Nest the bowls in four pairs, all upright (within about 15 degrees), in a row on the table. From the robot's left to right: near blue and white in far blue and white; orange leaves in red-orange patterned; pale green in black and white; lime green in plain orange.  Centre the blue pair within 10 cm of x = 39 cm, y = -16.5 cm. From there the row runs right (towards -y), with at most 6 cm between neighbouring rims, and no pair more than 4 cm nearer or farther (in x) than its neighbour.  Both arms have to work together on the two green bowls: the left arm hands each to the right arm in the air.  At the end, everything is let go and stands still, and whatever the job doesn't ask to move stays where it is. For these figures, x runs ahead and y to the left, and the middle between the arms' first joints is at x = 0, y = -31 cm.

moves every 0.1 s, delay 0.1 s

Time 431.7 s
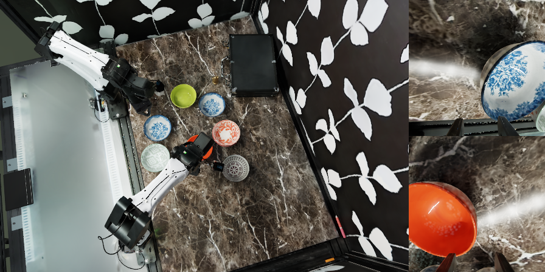C574 R494762303504598518477519405034 L443762354519595475556468424034

R502534509 L509531485
R503534508 L512529485
R504527508 L515521487498498496500
R505513507 L517508491497498495500
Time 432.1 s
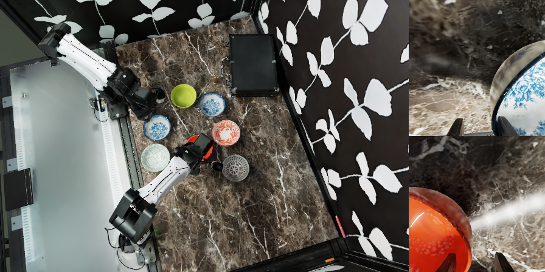C574 R493771304502599516477517404034 L442772352515596476556472422034

R504505506 L514502494497498495500
R502503504 L510499496498499497500
R501503501 L507500497
R500504500 L505500498
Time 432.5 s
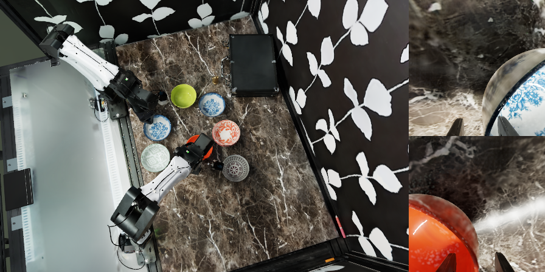C574 R494772306504598519477519404034 L444774350518595475556469423034

R500504499 L505499498
R500504499499500500466 L504499498499500498466
R500503499499500500466 L503499499499500499466
R500501499499500500487 L502499499500500499486
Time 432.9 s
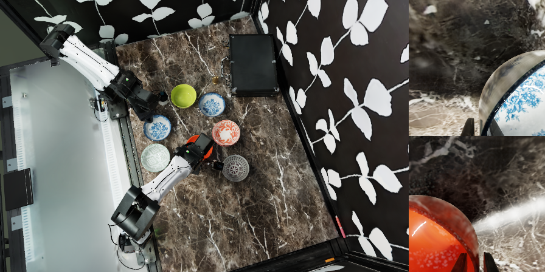C574 R494773306504598519477519405006 L445773350519595474556468424005

R500500499499500500495
R500500499499500500495
R500500499499500500495
R500491499 L500490500
R500482499 L500481500
R507463493 L510465505
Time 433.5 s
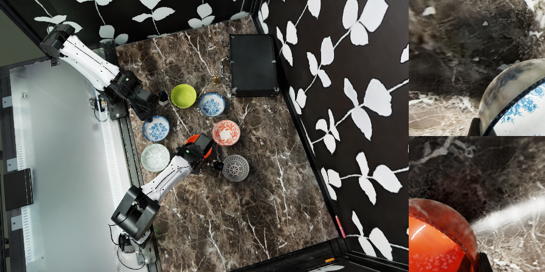C574 R494773306503599517477517404006 L444773350518595475557470423005

R515445488 L522452508
R530435471 L544444516498500498496
R541431454502500498495 L556447524
R547447438 L563457530499505501496
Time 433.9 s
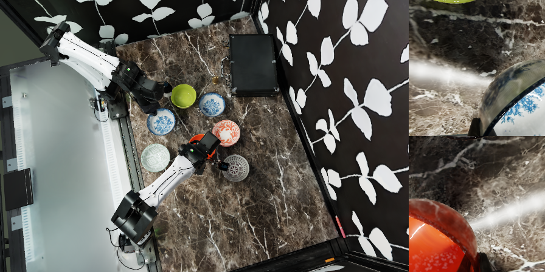C574 R503759300504598517474517405006 L458758356521595478561469427005

R546463432501496500495 L565464530498508500496
R544481431501493501495 L567480530497509500496
R545489434502492500495 L570493530497509499496
R547505439502491499495 L569504529497508499496
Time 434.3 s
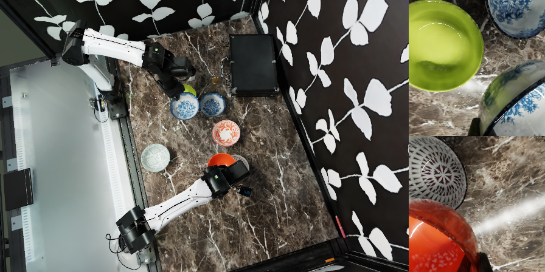C574 R521751276505599516469516406006 L482752369519596479562472427004

R547519443502491499495 L568508527496508498496
R544532450503491499495 L554503519496507497496
R545537456504491497495 L540498512496506496496
R538531471504492495495 L520493502496505497496
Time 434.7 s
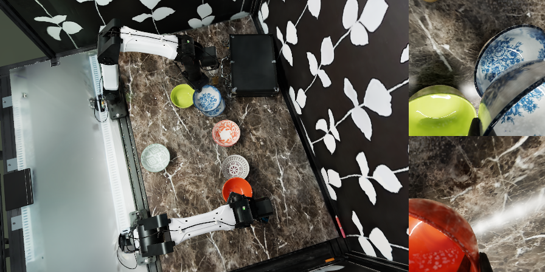C574 R533763256499599514470513405006 L501758379518596479560472425004

R531524482504493493495 L510491497496504497496
R523515494504494492495 L504491495496503498496
R516511501504495493495 L503492495496503498496
R509508502504497495495 L503492495496502498496
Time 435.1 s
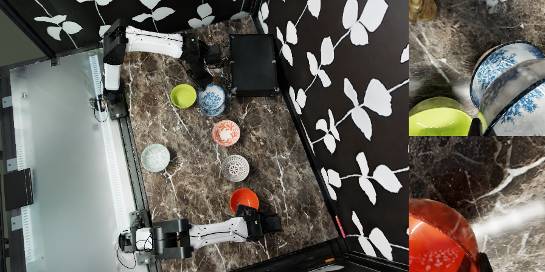C574 R540771251501599515474515404006 L502757379518596479558472424004

R505504502504498497495 L504492495496502498496
R504500502503498498495 L504493496496502498496
R503499501502499499495 L503495498497501498496
R503499501
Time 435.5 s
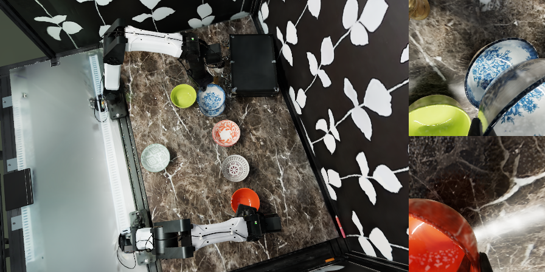C574 R541773252503599516476516404006 L503756378519595476556469423004

R503499500
R503499501
R502499501
R502499501
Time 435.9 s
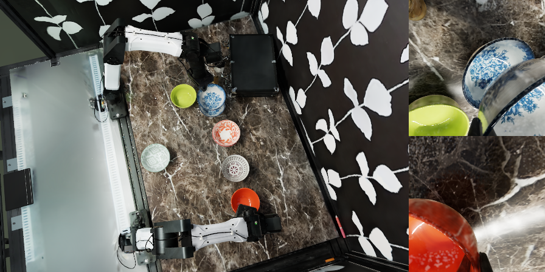C574 R541773252503599517477517404006 L503755378519595474556468424004

R502499500
hold
hold
hold
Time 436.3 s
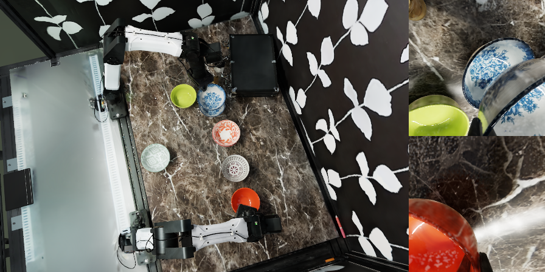C574 R541773252503598518477518404006 L503755378519595474556468424004

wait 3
R501499500500500499519 L500508500500500501496
R500499500500500499519 L501515500500500502496
R500499500500500499515 L503528499499500503496
L505538498498500504496
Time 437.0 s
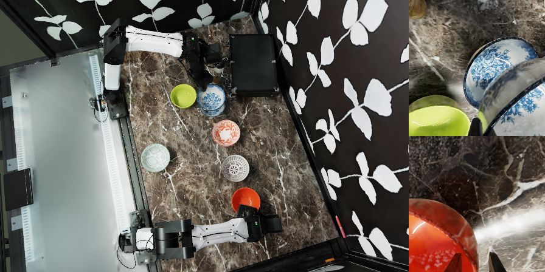C574 R542773252504598518477519404023 L503758378518595474556468424004

R498492498 L505537499499500503496
R497484496 L504530499
R494470495500499501500 L505515499
R492457494501498500500 L505506500
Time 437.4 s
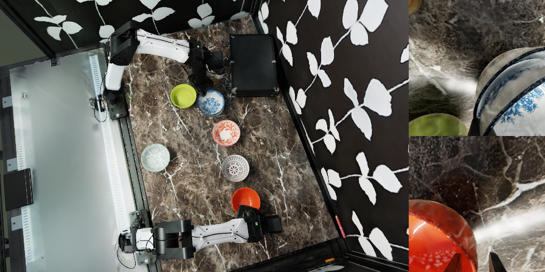C574 R542772252504598518477518404024 L503768378514595473558470424004

R479454501502492500511 L504503499
R465456508503487500511 L502503499
R447454517506480501505 L501503499
R435454523507475503500 L501503499
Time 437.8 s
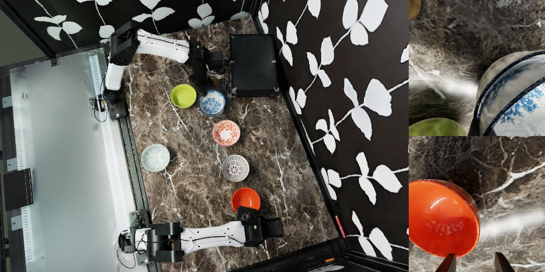C574 R539760251505598520483520404034 L503768378515595473557470424004

R431456527508473503500 L501504499499500500520
R433459527508473503500 L501503499499500500520
R445471520507479503500 L500503499500500501516
R457480514505484504500 L497504501
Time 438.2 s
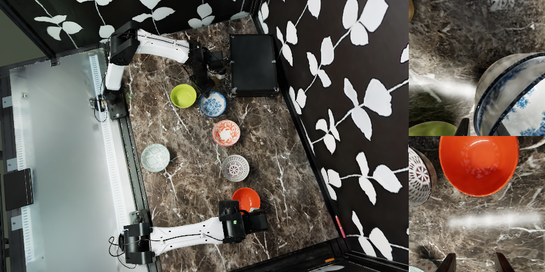C574 R521745259500596528510527404034 L505768377518594472557467424023

R471491508503490504500 L494496503501500503500
R480496505502494504500 L493486506
R486498504502496503500 L488474511
R488497504502498502500 L482464516502502500500
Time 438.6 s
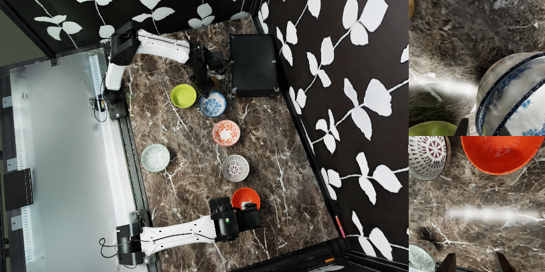C574 R516743260496596529516529406034 L503768378515595472558469425024

R488498503501498502500 L462469523504506499510
R489498503 L444476527505510498510
R491497503 L428488529507513499506
R494497502 L423498530508514500500
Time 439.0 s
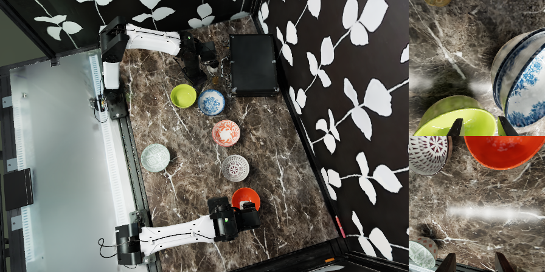C574 R514743260495595530517530406034 L490763385514595473554469422034

R497498501 L442499523507514499500
L459497518506512498500
L481494511505510497500
L489495506505507498500
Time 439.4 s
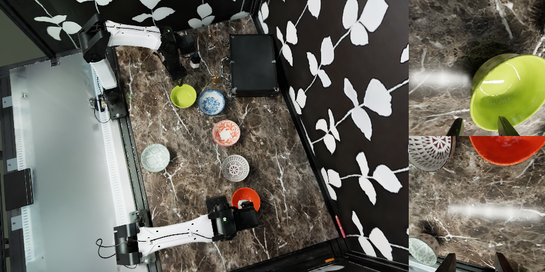C574 R514742261494595530517531406034 L474764391512596474546472416034

L495494503504504499500
L496493503504503499500
L497493503503502499500
L497493502503502499500
